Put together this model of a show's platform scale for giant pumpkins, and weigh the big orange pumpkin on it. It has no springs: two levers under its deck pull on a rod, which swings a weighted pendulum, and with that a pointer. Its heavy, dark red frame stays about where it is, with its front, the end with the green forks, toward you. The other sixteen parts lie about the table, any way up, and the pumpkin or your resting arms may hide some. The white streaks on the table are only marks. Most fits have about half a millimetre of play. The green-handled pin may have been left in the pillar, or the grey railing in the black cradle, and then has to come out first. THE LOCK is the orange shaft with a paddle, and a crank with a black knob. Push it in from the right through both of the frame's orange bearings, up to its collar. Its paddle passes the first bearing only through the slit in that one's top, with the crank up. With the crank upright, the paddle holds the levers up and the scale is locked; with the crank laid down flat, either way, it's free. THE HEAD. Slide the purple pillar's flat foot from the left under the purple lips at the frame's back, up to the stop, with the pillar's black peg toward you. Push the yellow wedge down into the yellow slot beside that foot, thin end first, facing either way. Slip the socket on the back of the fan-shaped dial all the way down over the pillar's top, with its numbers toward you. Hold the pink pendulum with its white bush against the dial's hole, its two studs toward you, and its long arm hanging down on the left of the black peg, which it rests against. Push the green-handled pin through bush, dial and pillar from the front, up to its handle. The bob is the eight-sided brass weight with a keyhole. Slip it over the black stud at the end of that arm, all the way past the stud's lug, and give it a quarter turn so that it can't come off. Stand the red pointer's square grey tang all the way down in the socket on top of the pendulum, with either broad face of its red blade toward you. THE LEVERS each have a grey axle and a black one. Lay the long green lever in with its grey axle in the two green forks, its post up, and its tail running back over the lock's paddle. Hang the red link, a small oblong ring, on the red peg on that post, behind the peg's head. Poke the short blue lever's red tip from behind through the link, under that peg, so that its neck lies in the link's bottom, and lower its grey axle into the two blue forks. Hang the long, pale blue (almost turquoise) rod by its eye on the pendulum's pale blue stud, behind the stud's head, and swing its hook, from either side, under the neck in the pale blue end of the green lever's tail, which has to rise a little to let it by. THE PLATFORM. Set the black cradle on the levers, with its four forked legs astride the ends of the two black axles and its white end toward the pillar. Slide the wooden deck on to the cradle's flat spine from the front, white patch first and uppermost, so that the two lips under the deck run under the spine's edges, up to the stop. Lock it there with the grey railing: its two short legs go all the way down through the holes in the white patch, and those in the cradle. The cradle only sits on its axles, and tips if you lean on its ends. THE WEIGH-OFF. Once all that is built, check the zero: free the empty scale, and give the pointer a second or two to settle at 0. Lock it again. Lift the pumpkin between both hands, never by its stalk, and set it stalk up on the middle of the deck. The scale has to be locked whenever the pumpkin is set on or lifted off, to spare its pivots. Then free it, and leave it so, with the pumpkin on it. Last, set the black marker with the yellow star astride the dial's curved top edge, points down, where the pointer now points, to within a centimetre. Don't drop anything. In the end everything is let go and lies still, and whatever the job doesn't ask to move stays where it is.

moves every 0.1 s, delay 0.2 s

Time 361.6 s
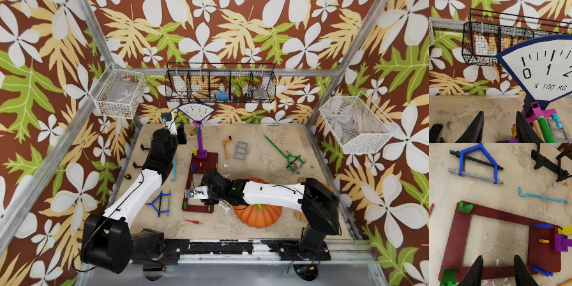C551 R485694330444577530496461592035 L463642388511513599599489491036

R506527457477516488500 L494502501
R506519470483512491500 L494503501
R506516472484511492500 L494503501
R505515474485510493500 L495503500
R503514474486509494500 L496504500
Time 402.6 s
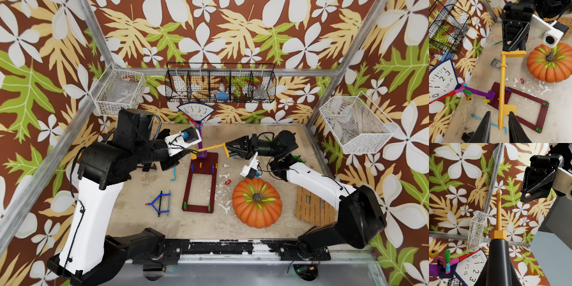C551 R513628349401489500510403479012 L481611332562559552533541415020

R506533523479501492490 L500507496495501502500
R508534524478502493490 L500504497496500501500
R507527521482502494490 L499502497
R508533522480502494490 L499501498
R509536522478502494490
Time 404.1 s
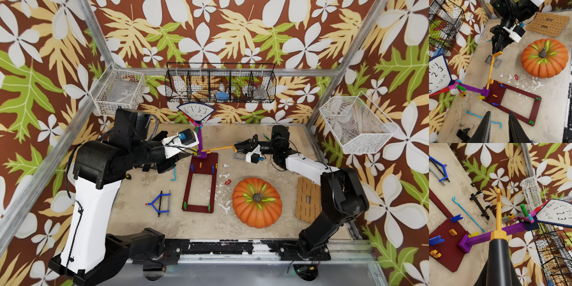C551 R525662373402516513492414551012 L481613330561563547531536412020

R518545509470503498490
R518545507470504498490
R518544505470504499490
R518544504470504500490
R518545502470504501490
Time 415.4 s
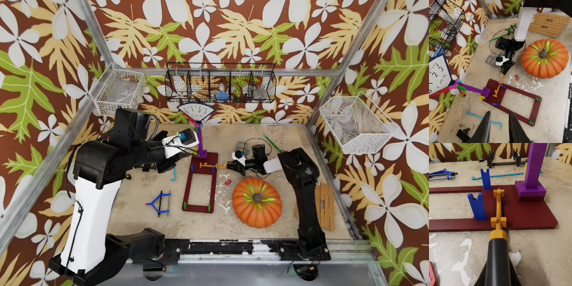C551 R519717380405532507508501600012 L481613330561563548531536412020

R500501500510501499490
R500501500505501499490
R500501500501501499490
R501501500498501499490
R500501500496500500490
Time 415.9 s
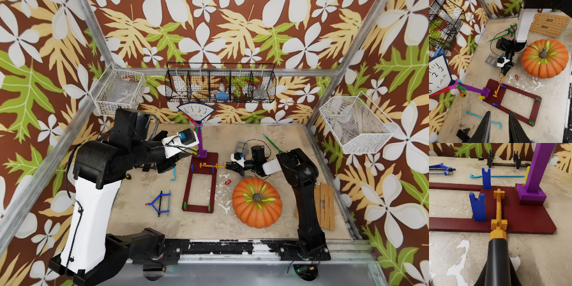C551 R518717380406532509508494600012 L481613330561563548531536412020

R499501500495500500490
R498501500494500500490
R500501500494501500490
R501501499495501500490
R502501499497500500490
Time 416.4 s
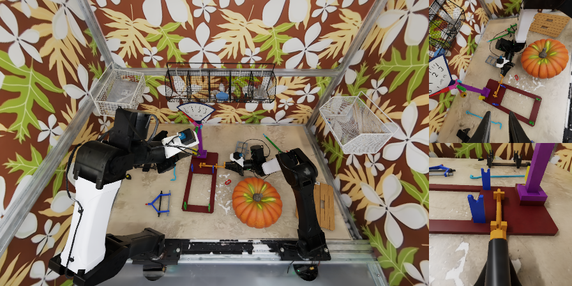C551 R517717380406532508508497600012 L481613330561563548531536412020

R503501500
R503501500
R503501500
R502501500
R502501499
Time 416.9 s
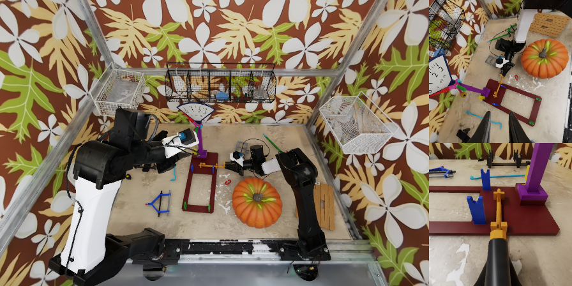C551 R516717380406532508508499600012 L481613330561563548531536412020

hold
R501501498
R500501498
R500501498
R500501498
R498501499
R496501500
R495501500499500501490
R494501502
R495501502
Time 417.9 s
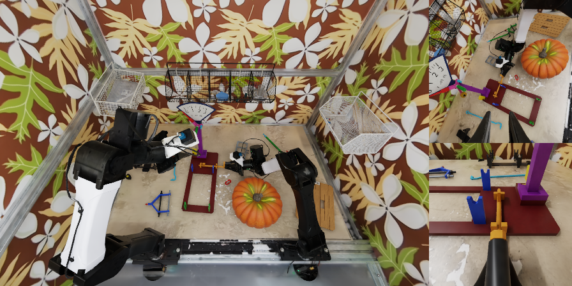C551 R516717380405532507507500600012 L481613330561563548531536412020

R496501502
R496501502
R496501502
R496500502
R496501502
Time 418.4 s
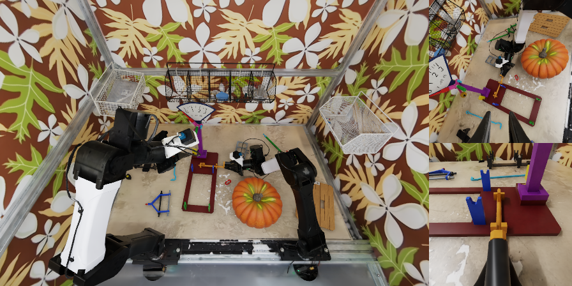C551 R516717380405531507507501600012 L481613330561563548531536412020

R497501502
R497500502
R497500502
R497500502
R498500502
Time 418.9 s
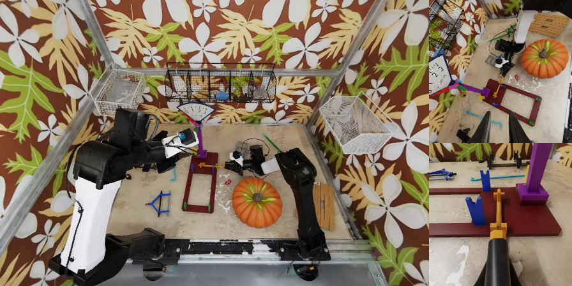C551 R516717380405531507507501600012 L481613330561563548531536412020

R498500502
R499500502
R499500502
hold
R498500501
R496501500
R496501500
R496500500
R496500500
R496500500
R496501500
R496500500
R496500500
R496501500
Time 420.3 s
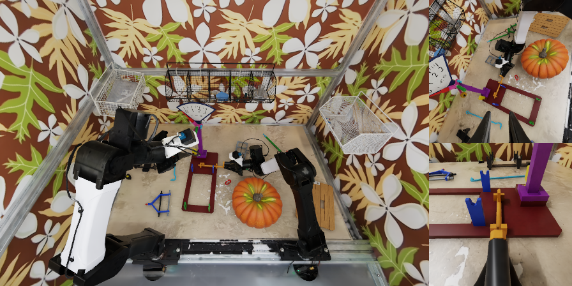C551 R515717380405530507507501600012 L481613330561563548531536412020

R496501500
R496500500
R496501500
R496501500
R496501500
R497501498
R497502496501499500490
R498502498
R500502500501500500490
R499502499498500500490
R498501499495500500490
R497500497496500500490
R497499496496500500490
R497499497500500499490
R497499498503500499490
R497499498506500499490
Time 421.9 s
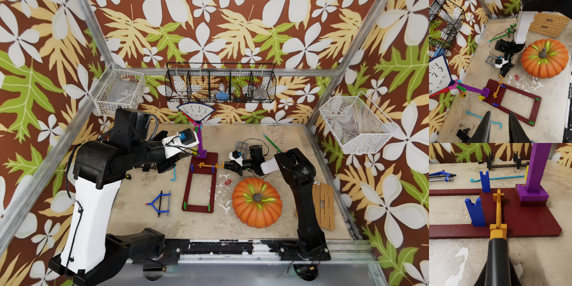C551 R515717380405530507508502600012 L481613330561563548531536412020

R497499499508500499490
R497499499505500499490
R496499498501500499490
R496499498
R496499498
R496499498
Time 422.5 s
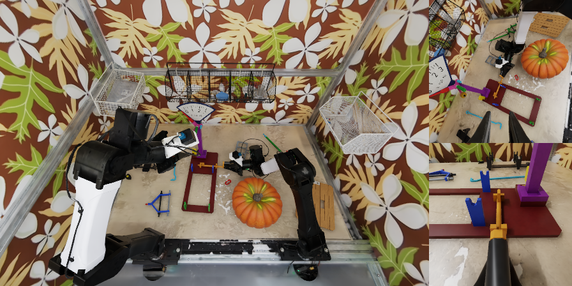C551 R515717380405530507508501600012 L481613330561563548531536412020

R496499498
R496499498
R496499498
R496499498
R496499498
R496499498
R496499498
R496499498
R496498498
R496499498
R496499498
R496499498
R497499498501500500516
R497500498500500500516
R497500498500499500513
R501499497
R508498503
R509498503
R509498503
